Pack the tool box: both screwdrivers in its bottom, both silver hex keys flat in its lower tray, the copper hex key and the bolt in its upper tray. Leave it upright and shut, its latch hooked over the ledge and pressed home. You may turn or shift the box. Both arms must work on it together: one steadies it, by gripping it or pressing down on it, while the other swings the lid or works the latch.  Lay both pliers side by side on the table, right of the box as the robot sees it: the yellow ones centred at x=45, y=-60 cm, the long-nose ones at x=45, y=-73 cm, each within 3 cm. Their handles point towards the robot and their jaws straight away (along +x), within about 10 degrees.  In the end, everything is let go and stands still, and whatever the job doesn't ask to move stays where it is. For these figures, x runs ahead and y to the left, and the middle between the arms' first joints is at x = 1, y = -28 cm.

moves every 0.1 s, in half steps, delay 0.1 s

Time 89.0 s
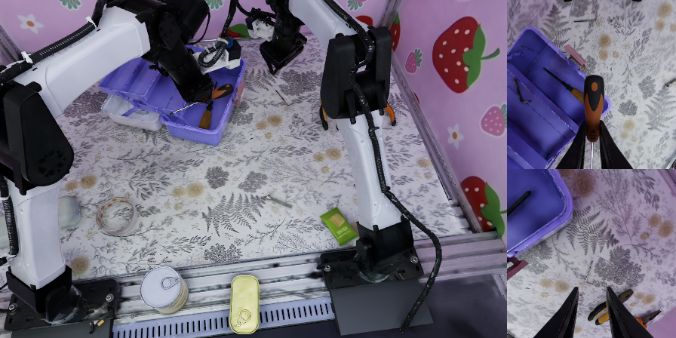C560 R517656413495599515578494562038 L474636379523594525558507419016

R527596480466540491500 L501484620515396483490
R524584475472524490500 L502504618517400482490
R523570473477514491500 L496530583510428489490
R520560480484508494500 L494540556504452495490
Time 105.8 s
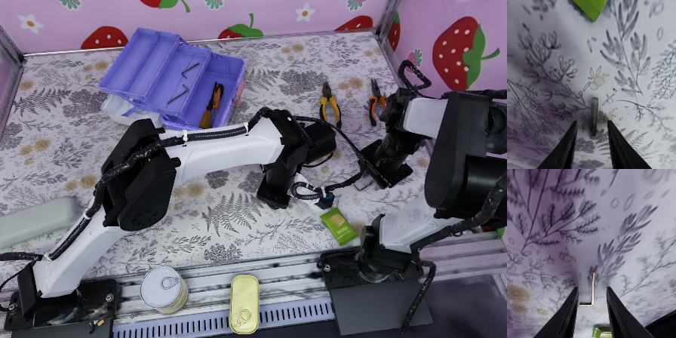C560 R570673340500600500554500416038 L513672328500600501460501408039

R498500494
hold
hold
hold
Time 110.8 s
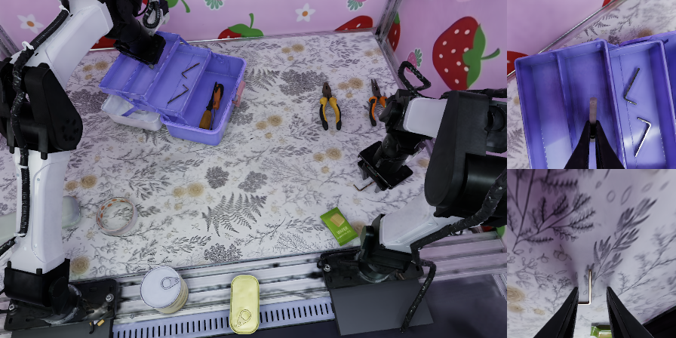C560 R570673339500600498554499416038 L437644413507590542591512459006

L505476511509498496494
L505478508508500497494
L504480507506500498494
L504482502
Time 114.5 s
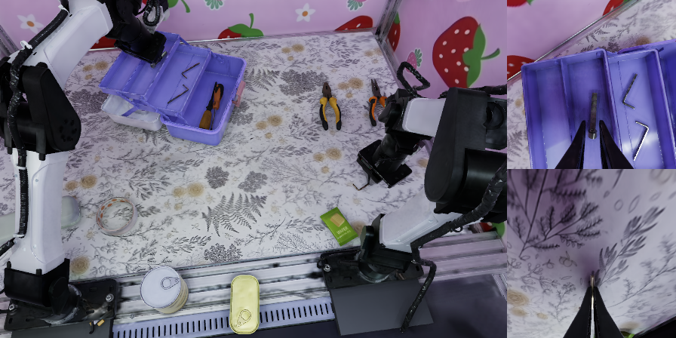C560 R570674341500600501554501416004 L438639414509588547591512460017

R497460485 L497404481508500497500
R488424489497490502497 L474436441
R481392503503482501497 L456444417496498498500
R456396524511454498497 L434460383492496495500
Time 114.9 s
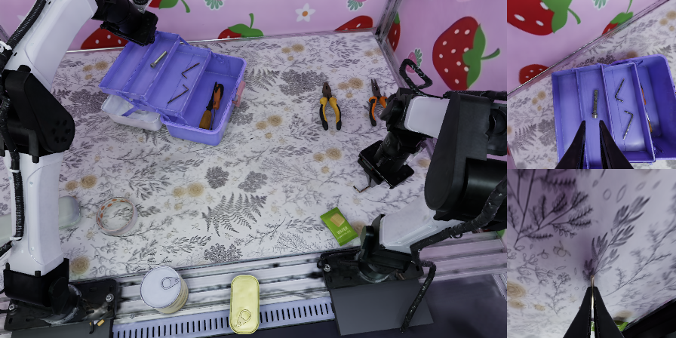C560 R569668339500600500556500417004 L436627407510587548591512461017

R430422524512428497497 L420466383497494495500
R415448519509412496497 L414490384496492493500
R417454523511408495497 L417510387494494494500
R417448537518406495497 L420528387491492494500
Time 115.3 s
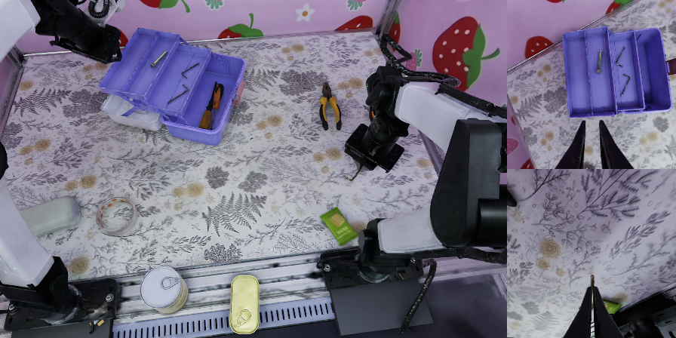C560 R557660342500600504584502445004 L422621384510588546594508466017

R417444544523404495497 L422534386490492492500
R414444548525402494497 L423540388490490492500
R413444549527402494497 L425546387490490492500
R408446552529402493497 L453536428492494495500
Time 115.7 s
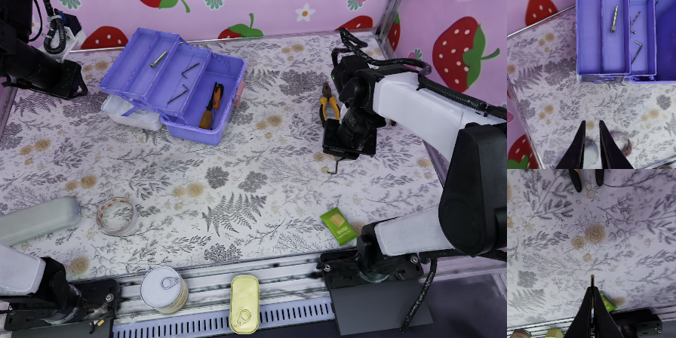C560 R543654347497599512600504492004 L408626363509590543597503474017

R403450556529402493497 L482524469495500496500
R397450562531402492497 L502514503496506498500
R392446565535402492497 L506518506493506497500
R386444566539402494497 L505520504493504497500
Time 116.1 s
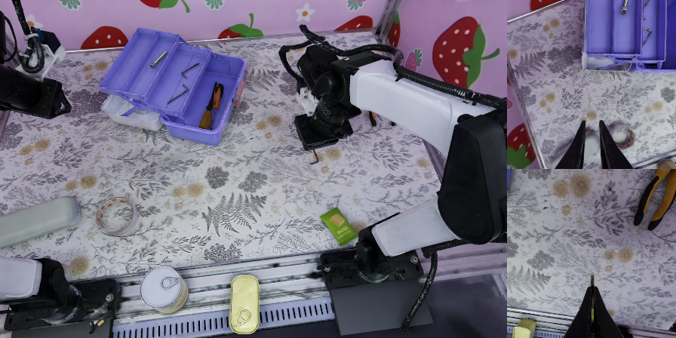C560 R528649353492598519591500540004 L404626358509590544597502476017

R381442567540402496497 L503520505493504497500
R378442569542404495497 L502520503492502498500
R372440571544402495497 L502516503494502499500
R366438569546402494497 L501508502
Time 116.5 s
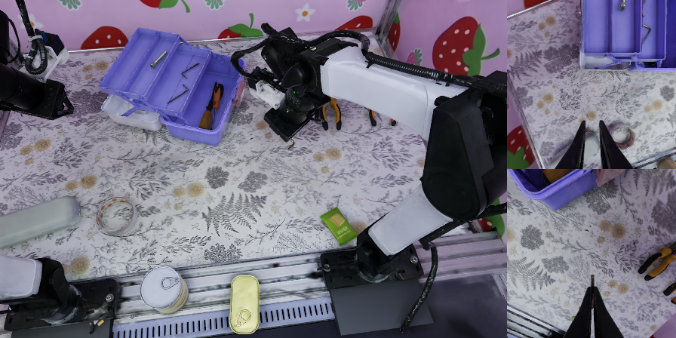C560 R511645360484595526562489578004 L405629359510591541597501474017

R362434570549404495497
R356432572552406492497
R353432571555406493497
R350432570558406491497
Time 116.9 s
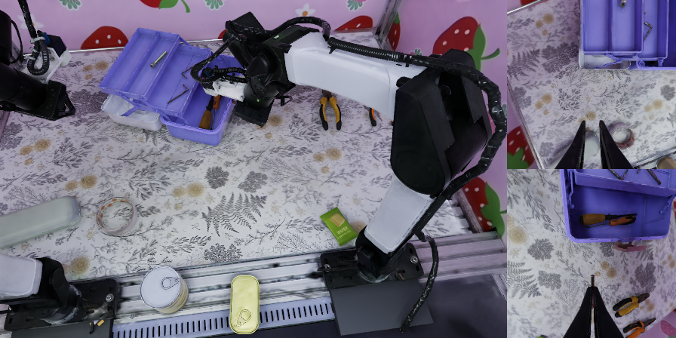C560 R490640369474591533519471594004 L405629359511591541597500474017

R350430570559408493497
R351430568561412492497
R352430566564416492497
R355432563564420492497
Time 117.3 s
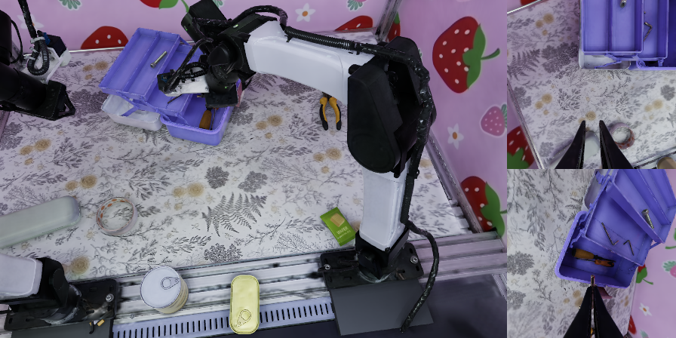C560 R469636378464584539476451584004 L405629359511591541597500474017

R355432560566422491497
R355432560566426491497
R357432559566428491497
R373448551558436491497
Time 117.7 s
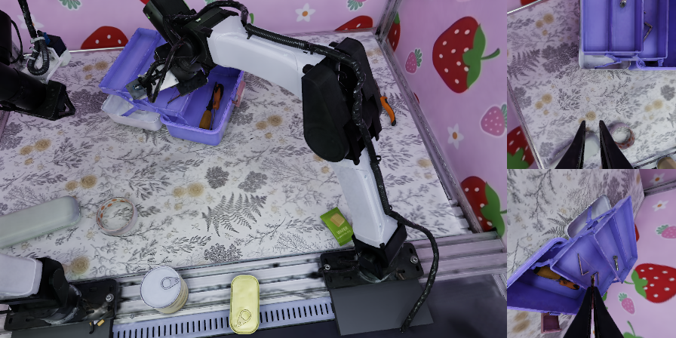C560 R448632387453576545446435554004 L405629359511591541597500474017

R389468543547444489497
R426502526527460487497
R454526513512474490497
R474544500503484491497
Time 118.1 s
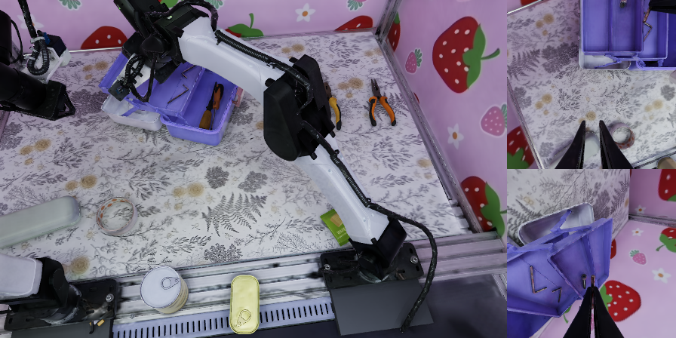C560 R435634395449572546432433530004 L405629359511591541597500474017

R477542501503490498497
R473524506506492506497
R473512506505494508497
R475510502504494507497
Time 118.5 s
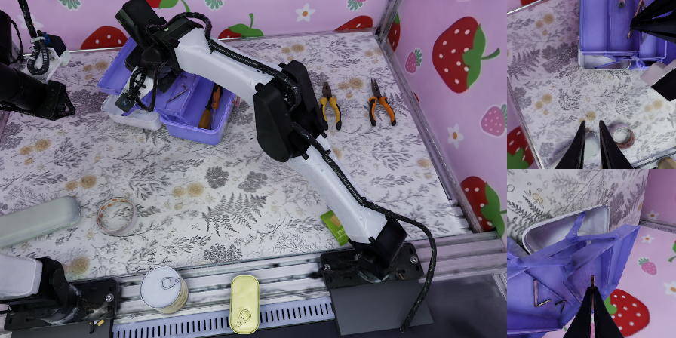C560 R434641395450574545429435528004 L405629359511591541597500474017

R479508497502494506497
R479508497502494506497
R479508497502496506497
R481508496500496504497
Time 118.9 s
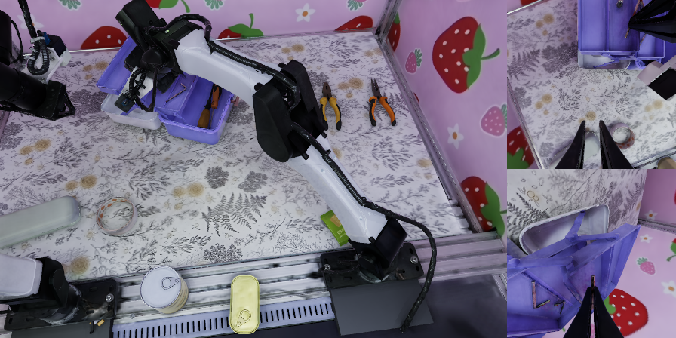C560 R433641396449573546430434528004 L405629359511591541597500474017

R482508495500496504497
R482508495500496504497
R484508494500496504497
R487508494
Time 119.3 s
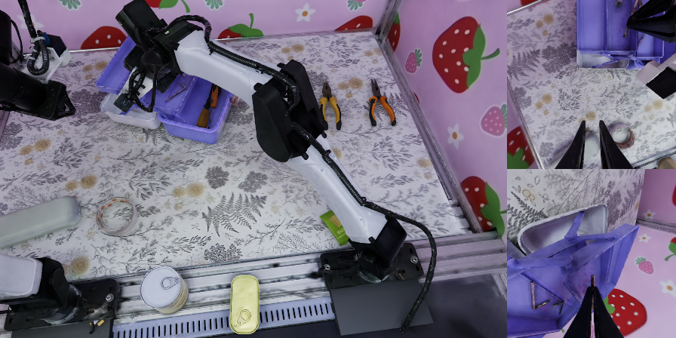C560 R433641396448572546431433527004 L405629359511591541597500474017

R490508492
R495508492
R495508492
R495508492
R495508492
R497508492
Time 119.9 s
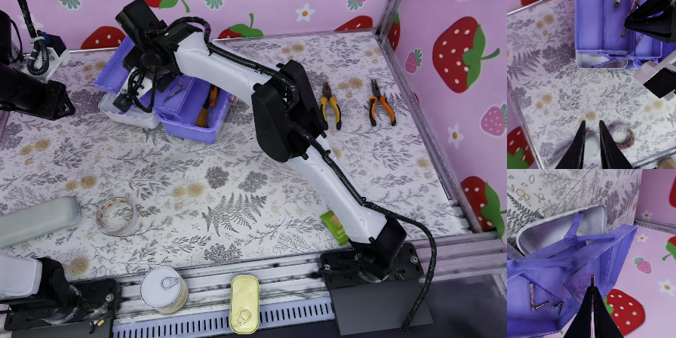C560 R432641396447571547432432526004 L405629359511591541597500474017

R497508492
R497508492
R497508492
R499508491
R499508491
R500508493
R500506493
R500506493
R500506493
R500496496
R500484500500500500497
R493480500502494503497
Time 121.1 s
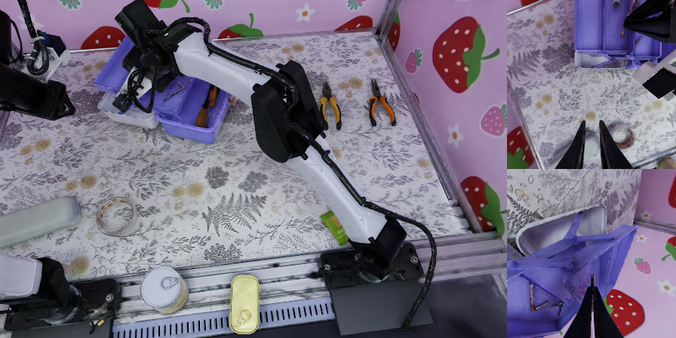C560 R431641396447571546431432526004 L405629359511591541597500474017

R488476503506488506497
R479478504508482509497
R471478507510478512497
R478486510510482512497
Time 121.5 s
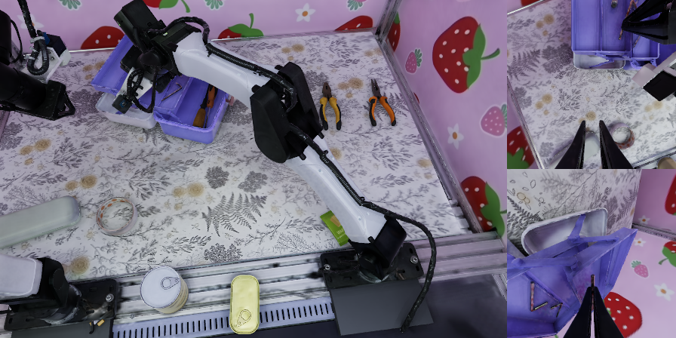C560 R429641395444570543430431521004 L405629359511591541597500474017

R484492513509488511497
R493500514507494507497
R501508516505498504497
R507506515
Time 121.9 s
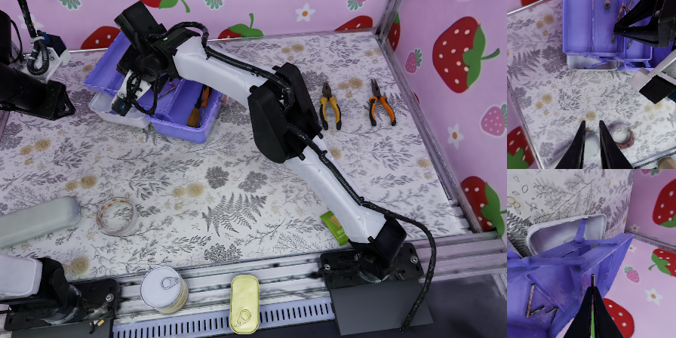C560 R426642395438566541432428514004 L405629359511591541597500474017

R510506515
R514506515
R516506514
R516506514
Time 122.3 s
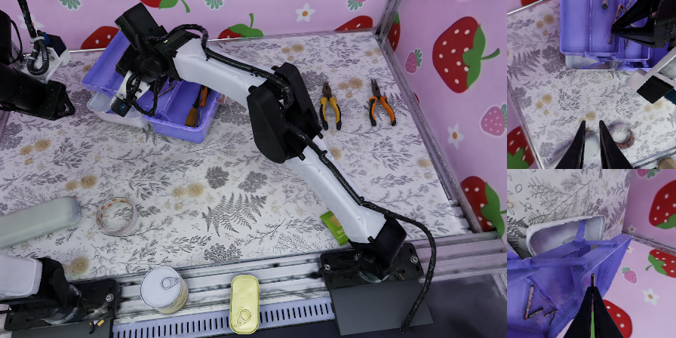C560 R425642395436565541433427513004 L405629359511591541597500474017

R518504512
R518504512
R518506512501506497497
R520506513500506496497
R520506513500506496497
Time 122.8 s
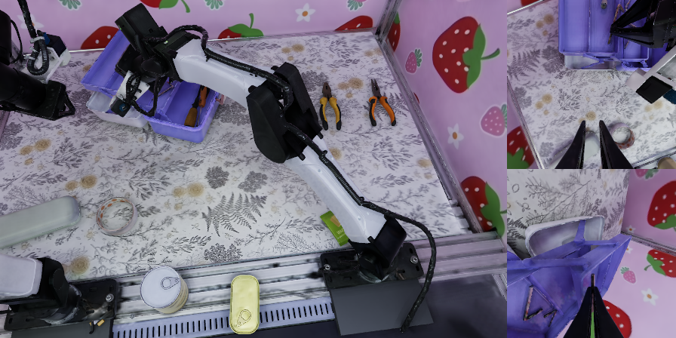C560 R424642395435564541434426512004 L405629359511591541597500474017

R522506512498506494497
R522506512498506494497
R522506512498506494497
R522490512498506494497
R522474512498506494497
R521458510500506496497
R518442512502506496497
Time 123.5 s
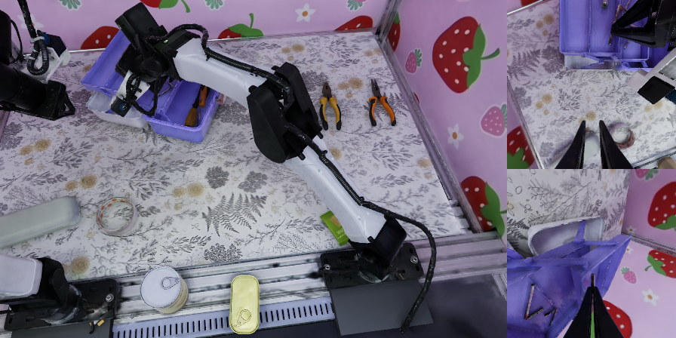C560 R425641395437566539433427514004 L405629359511591541597500474017

R515444516504506500497
R513444520508508502497
R505444523512510507497
R496444524515512509497
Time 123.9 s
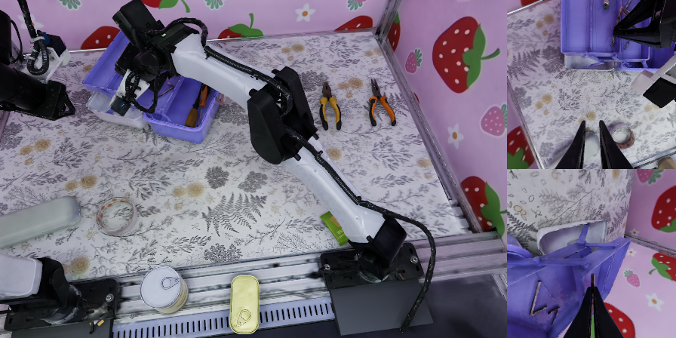C560 R425641394438569537431429515004 L405629359511591541597500474017

R488446526518512512497
R482446528519514514497
R477444531520516516497
R468444532522516519497
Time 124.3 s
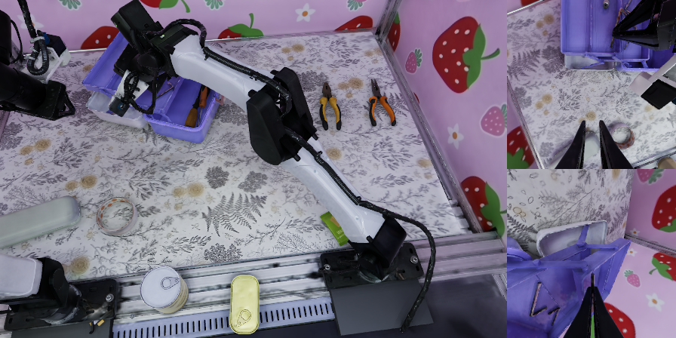C560 R425642393438569538431429516004 L405629359511591541597500474017

R464442533523516521497
R461442532522516524497
R469442529521512522497
R475442528520510520497
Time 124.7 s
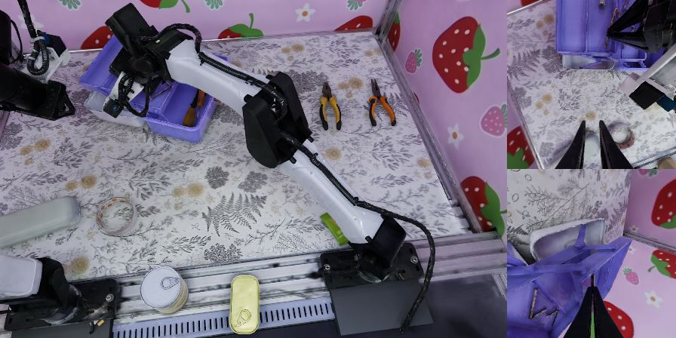C560 R422642394438566542433427516004 L405629359511591541597500474017

R480450527519508519497
R483456525516508518497
R485464524515508516497
R490470521513508513497
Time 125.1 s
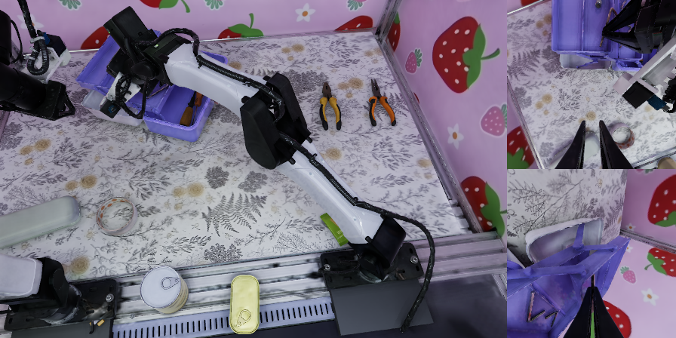C560 R420642395436563545436424515004 L405629359511591541597500474017

R495478518511508510497
R498484516510508508497
R500484514509506506497
R501484513508506505497
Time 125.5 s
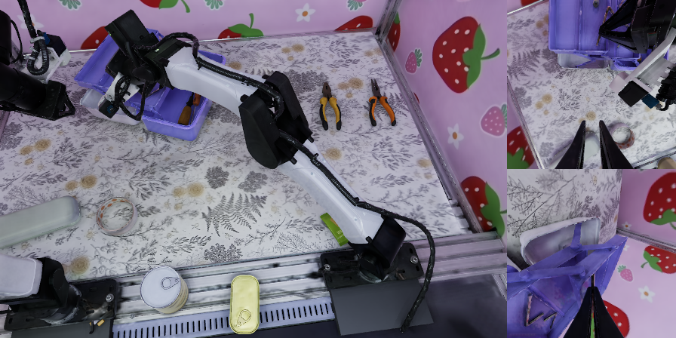C560 R419642396434560546439422514004 L405629359511591541597500474017

R501486513507506503497
R503486512506506501497
R503486512506506501497
R503486512506506501497
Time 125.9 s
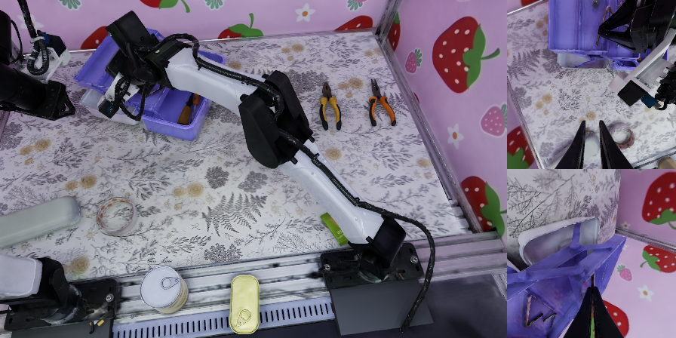C560 R419642396434559546439422513004 L405629359511591541597500474017

R503486512506506501497
R503486512506506501497
R503486512506506501497
R503486512506506501497
R502486511506504501497
R502486511
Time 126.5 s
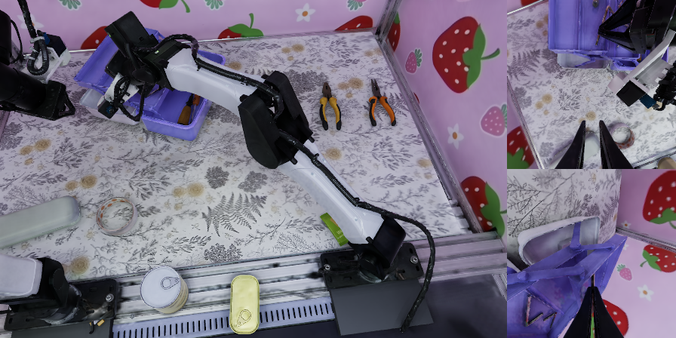C560 R419642396435559548439422513004 L405629359511591541597500474017

R501486509
R501486509
R503488508
R502486506
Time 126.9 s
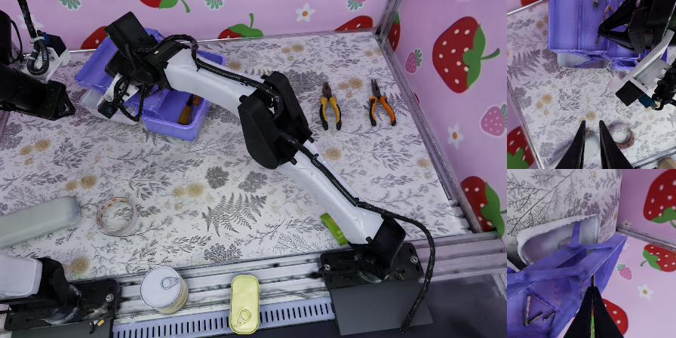C560 R419642396435559548439422513004 L405629359511591541597500474017

R500488504
R499488503
R498488501
R498488501
R498488501
R498490501
R497490499
R497490499
R497490499
R498490501
R498490501
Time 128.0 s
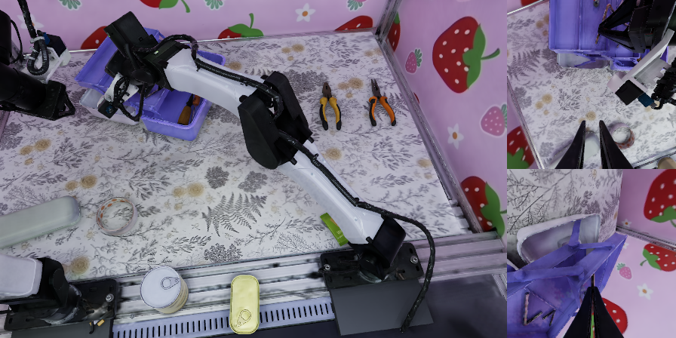C560 R419641397436559549439422513004 L405629359511591541597500474017

R497492499
R497490499
R497490499
R498490501
R498492501
R498492501
R497492499
R502476499
R506462498500500500497
R506462498
R504468500
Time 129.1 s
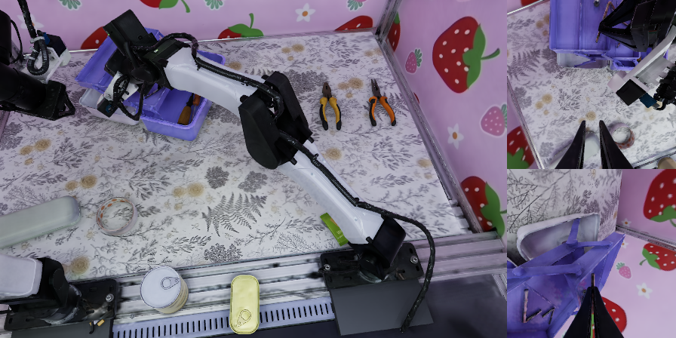C560 R419637397435558550440421512004 L405629359511591541597500474017

R506494498
R508508497
R506508498
R506506498
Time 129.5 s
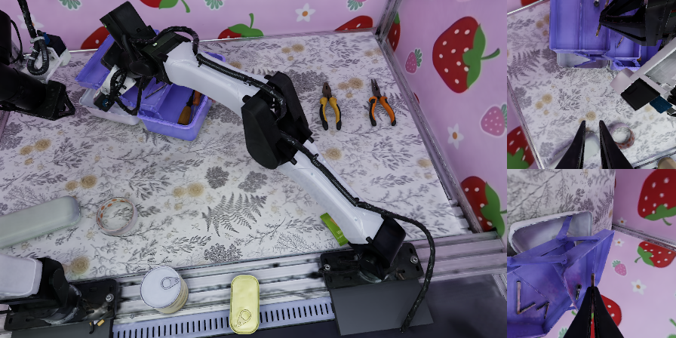C560 R419636397435558550439421512004 L405629359511591541597500474017

R494504502499496503497
R483504504501492509497
R474502507503488515497
R466504510503486519497
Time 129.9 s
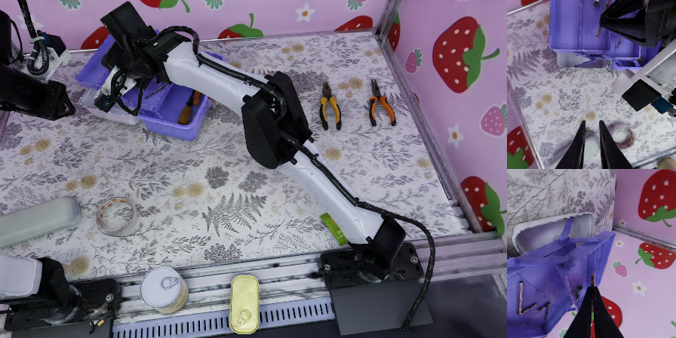C560 R418636397433557548440421511004 L405629359511591541597500474017

R470508510503490515497
R478510507502492511497
R485504503503496508497
R488498503503496508497
